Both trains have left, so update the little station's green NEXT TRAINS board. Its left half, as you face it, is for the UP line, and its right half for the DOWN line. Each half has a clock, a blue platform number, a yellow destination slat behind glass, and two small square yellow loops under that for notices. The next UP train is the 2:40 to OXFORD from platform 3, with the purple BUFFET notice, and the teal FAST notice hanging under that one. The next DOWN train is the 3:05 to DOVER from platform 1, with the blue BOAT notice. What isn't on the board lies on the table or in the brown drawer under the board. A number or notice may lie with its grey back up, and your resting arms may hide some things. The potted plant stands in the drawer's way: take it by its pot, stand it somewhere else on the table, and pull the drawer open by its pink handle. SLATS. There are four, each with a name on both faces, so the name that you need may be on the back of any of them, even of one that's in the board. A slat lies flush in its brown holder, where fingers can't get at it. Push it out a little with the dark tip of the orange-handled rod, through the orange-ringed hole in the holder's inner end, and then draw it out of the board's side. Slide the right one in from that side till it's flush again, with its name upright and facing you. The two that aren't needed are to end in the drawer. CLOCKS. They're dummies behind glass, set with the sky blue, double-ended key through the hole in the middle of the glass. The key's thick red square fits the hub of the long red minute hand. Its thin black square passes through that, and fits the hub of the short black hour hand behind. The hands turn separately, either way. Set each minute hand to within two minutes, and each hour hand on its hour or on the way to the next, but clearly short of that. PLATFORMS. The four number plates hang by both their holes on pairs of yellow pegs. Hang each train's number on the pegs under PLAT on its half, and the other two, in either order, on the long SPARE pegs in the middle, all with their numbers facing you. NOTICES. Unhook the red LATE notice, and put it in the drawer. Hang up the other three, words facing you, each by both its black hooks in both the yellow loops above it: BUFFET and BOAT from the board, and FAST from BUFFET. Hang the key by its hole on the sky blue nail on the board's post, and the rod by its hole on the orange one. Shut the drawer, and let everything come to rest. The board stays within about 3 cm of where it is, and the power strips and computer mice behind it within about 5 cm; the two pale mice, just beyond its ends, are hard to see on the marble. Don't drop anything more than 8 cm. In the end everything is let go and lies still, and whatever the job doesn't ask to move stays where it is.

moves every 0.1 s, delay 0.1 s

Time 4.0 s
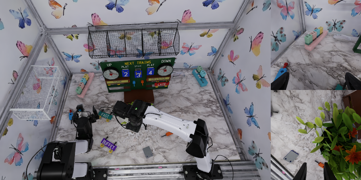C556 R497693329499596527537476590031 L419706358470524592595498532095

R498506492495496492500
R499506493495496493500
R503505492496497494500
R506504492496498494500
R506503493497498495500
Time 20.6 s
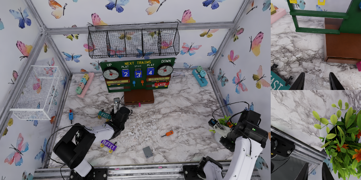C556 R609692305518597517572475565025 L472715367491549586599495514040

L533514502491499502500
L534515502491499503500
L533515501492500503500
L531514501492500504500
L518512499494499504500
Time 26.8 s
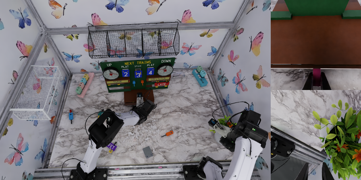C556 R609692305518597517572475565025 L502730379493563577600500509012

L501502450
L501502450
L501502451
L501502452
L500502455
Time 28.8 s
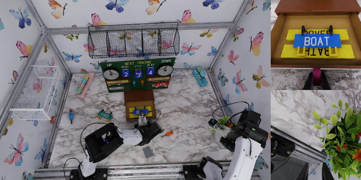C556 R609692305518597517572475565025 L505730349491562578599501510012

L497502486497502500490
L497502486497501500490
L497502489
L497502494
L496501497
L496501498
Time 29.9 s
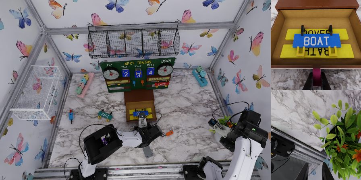C556 R609692305518597517572475565025 L505730346493563577600500509012

hold
hold
L499501500500500500519
L499501500500500500519
L499500501501500501516
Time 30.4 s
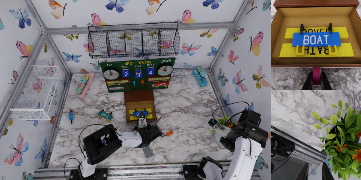C556 R609692305518597517572475565025 L505731344493566575600501508022

L503493506505499499500
L505491508506499498500
L505491508506499498500
L505485499505499498500
L504480490504499499500
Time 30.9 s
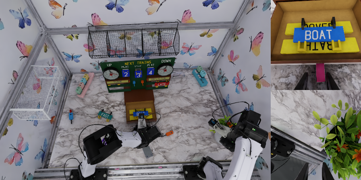C556 R609692305518597517572475565025 L504732344493566575600502508030

L503470483503499499500
L502461478
L500454478
L497452479
L493468486500497502500
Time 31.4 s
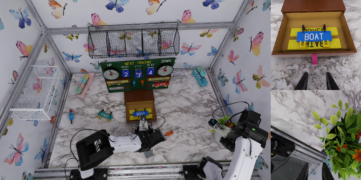C556 R609692305518597517572475565025 L507720337496564577600498506030

L490484493500497503500
L489498497499497504500
L492501499499498504500
L494500500500498502500
L496499501
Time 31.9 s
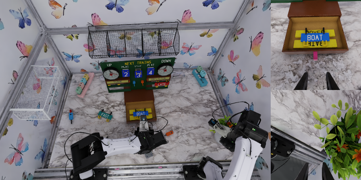C556 R609692305518597517572475565025 L507714333495564577600499507030

L498498501
L499498501
hold
hold
hold
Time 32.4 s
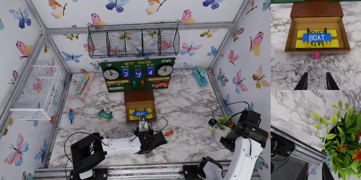C556 R609692305518597517572475565025 L506714333494564577600500508030

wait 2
L500501506497507504500
L499501511494514507500
L500502515491520510500
L502502513488525510500
L505504510487528511506
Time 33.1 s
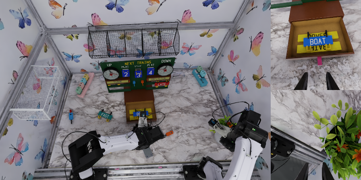C556 R609692305518597517572475565025 L504713338495567574600507500030

L507507508486530512506
L508507507487531512505
L511504508487531511500
L513501509487531510500
L512501509487532510500
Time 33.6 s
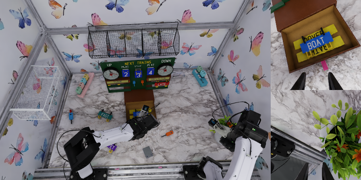C556 R609692305518597517572475565025 L503714344503577563594520471037

L509506507486532511505
L506513505485532513505
L506515503484532514505
L506515503484532514500
L506513503484531513500
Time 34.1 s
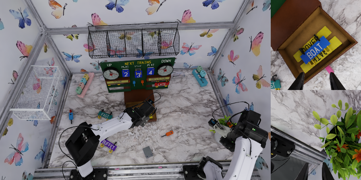C556 R609692305518597517572475565025 L504712352510586550577525442043

L504513503484531513500
L503513502484531513500
L501514501483531513500
L501514501483530513500
L500514501483530513500
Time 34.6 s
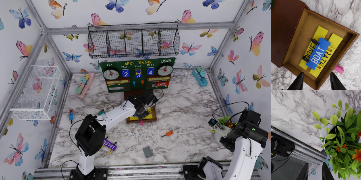C556 R609692305518597517572475565025 L505712359509593535552526418044

L499514500482529512500
L498514497483528512500
L498514494485523509500
L498516490486518507500
L499518490488514505500
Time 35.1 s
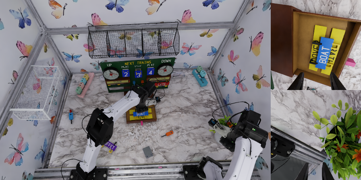C556 R609692305518597517572475565025 L505713364502598521524520405044

L500519492489511503500
L501520494490510503500
L502520496491509502500
L503517495492507500500
L503514493493505499500
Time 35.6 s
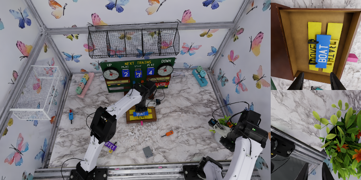C556 R609692305518597517572475565025 L505716364498599515513515402044

L503512493494504499500
L504511493494503498500
L504511493494502498500
L504511493494502498500
L503511494495502499500
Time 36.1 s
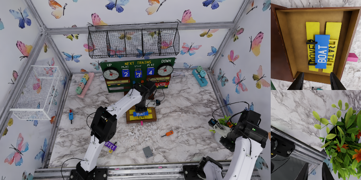C556 R609692305518597517572475565025 L505716363499599514510514402044

L502509496496501499500
L501506497
L500502499
hold
hold
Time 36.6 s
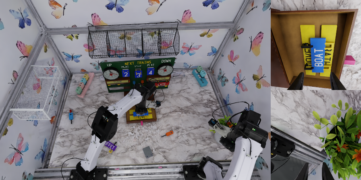C556 R609692305518597517572475565025 L506719362500600510509510401044

L499511500
L499519500499500501500
L500520501
L502518504
L503516505
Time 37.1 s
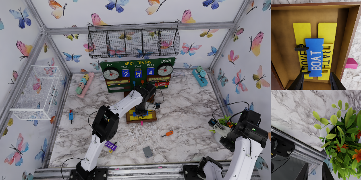C556 R609692305518597517572475565025 L505723361498600507509507401044

L503514505
L504512505
L503511505
L503510505
L502509504
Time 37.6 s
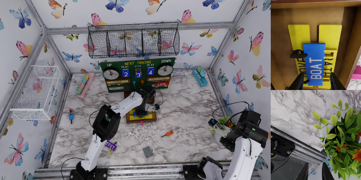C556 R609692305518597517572475565025 L505728362499600507509508401044

L502509504
L502510503
L502508503
L502506503
L502503503
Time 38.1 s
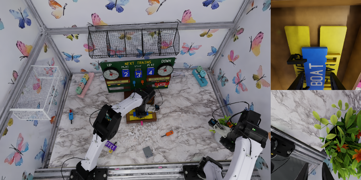C556 R609692305518597517572475565025 L505731362499600508509508401044

L502502503
L501501503
L501501502
L501501502
hold
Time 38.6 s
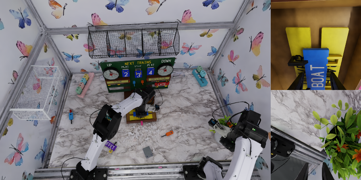C556 R609692305518597517572475565025 L505731363499600508509508401044

hold
L500501500500500500477
L500501500500500500477
L500501500500500500487
L500500500500500500490
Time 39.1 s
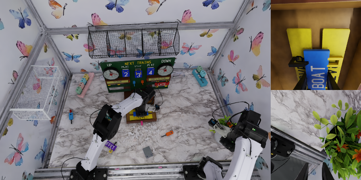C556 R609692305518597517572475565025 L505731363500600509509509401031

L499500500500500500490
L500500500500500500490
L500501500
L500500500
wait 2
L500492499
L499483500
L500470490
L502458482
L504461469
L506464460503500498490
L507471452503500497490
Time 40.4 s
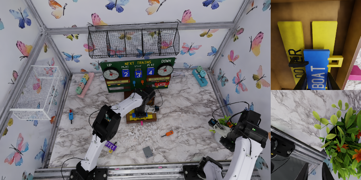C556 R609692305518597517572475565025 L504728359497600507509507401031

L507477462501500497490
L507483448496500498490
L508488433492501499490
L506488441496500498490
L505483463500497496490
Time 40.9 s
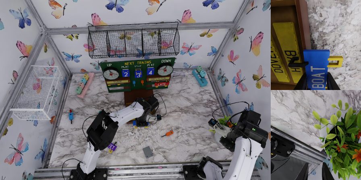C556 R609692305518597517572475565025 L506727344496599510507510401031

L505484466498498496490
L504484460497500498490
L504484455495500498490
L504484450492500498490
L504483447489500498490
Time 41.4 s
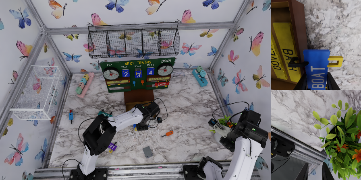C556 R609692305518597517572475565025 L506728342498598520509520402031

L504483444487501499490
L504483441486501499490
L504484438485501499490
L503486439484501499490
L500486467493498498490
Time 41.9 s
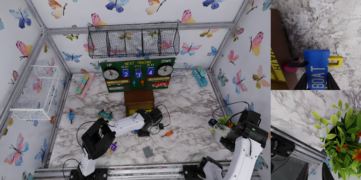C556 R609692305518597517572475565025 L508727330498599513505513401031

L497485488498496497490
L498483495500496497490
L501482498501497497490
L502482498502498497490
L502482499502498497490
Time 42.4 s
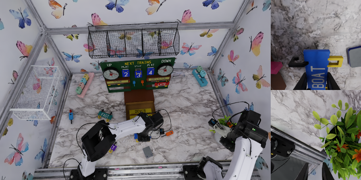C556 R609692305518597517572475565025 L508728324497600508506508400032

L502482499502498497490
L502484499502498497490
L502489499
L502495500
L502499501
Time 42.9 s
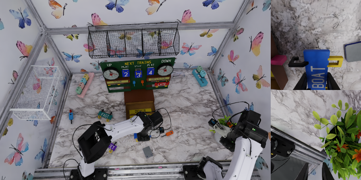C556 R609692305518597517572475565025 L507724324499600509509509401032

L502499502
L502500502
L502500501
hold
hold
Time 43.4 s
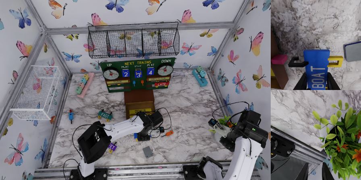C556 R609692305518597517572475565025 L508723324499600509509509401032

L501510501
L501517501500500501490
L501522501
L499524500
L496527498499500504490
L496526498499500504490
L496524498499500503490
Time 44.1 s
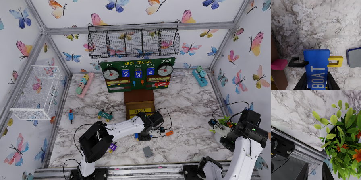C556 R609692305518597517572475565025 L509726325501599510509510401032

L496524498499500503490
L495522497499500503490
L495522497499500503490
L495522497499500503490
L495519497499500503490
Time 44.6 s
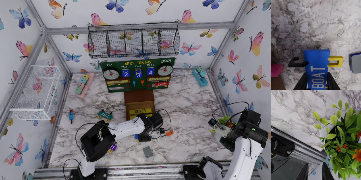C556 R609692305518597517572475565025 L509729325501599510509510401032

L495517497499500503490
L495516497499500503490
L495515497499500503490
L494515496499500504490
L494513497499500504490
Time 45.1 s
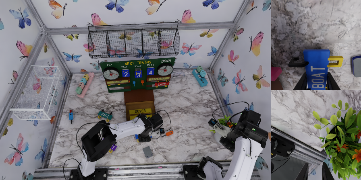C556 R609692305518597517572475565025 L509732325501599510509510401031

L496507498
L499502501
hold
hold
L500500500500500500514
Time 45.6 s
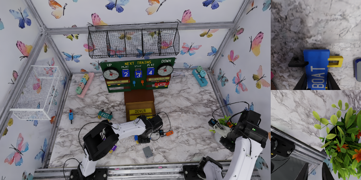C556 R609692305518597517572475565025 L508734324498600509509510401032

L500500500500500500511
L500499500500500500507
hold
hold
hold
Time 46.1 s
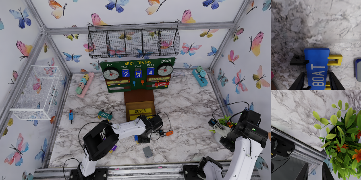C556 R609692305518597517572475565025 L508734324498600510509510401042

L500491499
L500483498
L501467497
L503451497
L503455498
L500466498
L497480497
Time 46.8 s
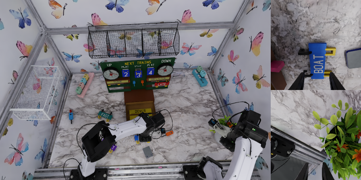C556 R609692305518597517572475565025 L509726324498600510509510401042

L496488497
L499489498
L502489500
L503490501501500497500
L503493501
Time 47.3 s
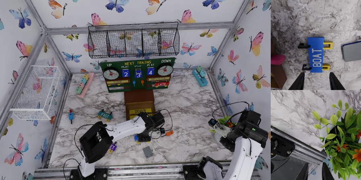C556 R609692305518597517572475565025 L508723323496600509509509401042

L502497501
hold
hold
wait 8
R499497501500506501500 L487502508503495498500
R498494501501511503500 L474503516505490496500
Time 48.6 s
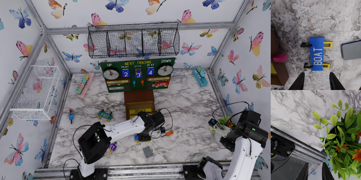C556 R609692305518597517572475565025 L508721323498599510509510401042

R499492501501515503500 L467503518506488495500
R497493501502518504500 L463501523508485493500
R494495501502520505500 L466500524510484491500
R493496501501519505500 L471502520510486492500
R492496502501520505500 L470502521510485492500
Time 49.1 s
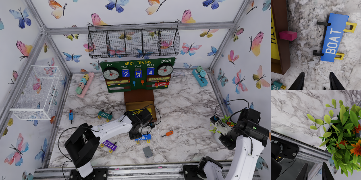C556 R607690306516597516583477552025 L494722328501599516525515404042

R492497503501522505500 L468502522511484491500
R493498502501521504500 L470502519510486492500
R492499503501522504505 L468501520510485492500
R491499503501523504505 L469501521511485491500
R492499503501521504500 L471503518510486493500
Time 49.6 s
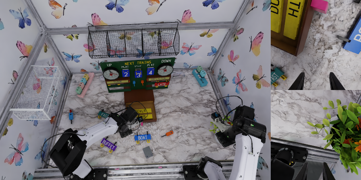C556 R603689307513598514593483533028 L481723334506596526544521413042

R491500504500523504500 L468502518510485493500
R489501505500524504500 L468501519511485492500
R491501505500521503500 L470501517510486492500
R490502505501523503500 L469501516511486492500
R488504506501525503500 L468501517512485491500
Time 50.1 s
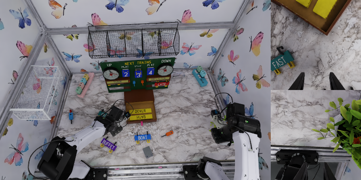C556 R598690309510599512598489515029 L467724339506593536561525425042

R488504506500522503500 L472502514510487492500
R487507506500524503505 L470501515511486492500
R485510506499526503505 L469500516512486491500
R487510506499522503500 L473500513510488492500
R485512507499524503500 L471499513511487491500
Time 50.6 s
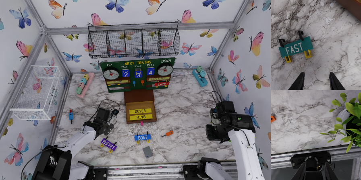C556 R591692311507599509599494490034 L451725343503588548577528443042

R483513510500526503500 L470499514512487490500
R484512509500521502500 L473500511511488492500
R482514511500524502500 L471500511512488492500
R480515512500526503500 L470498513513488491500
R482514511501522502500 L473498511512489492500
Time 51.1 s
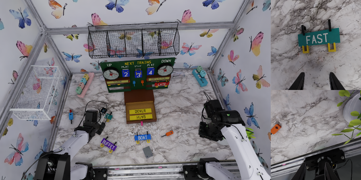C556 R584696313505600504595497468034 L437726345499583556588527462042

R479516513501524503500 L471497512513488492500
R476518514501526503500 L470496512514488491500
R479516512500522502500 L474497510512489492500
R477518514500524502500 L470497509513488492500
R474520516501526502500 L469498509513487492500
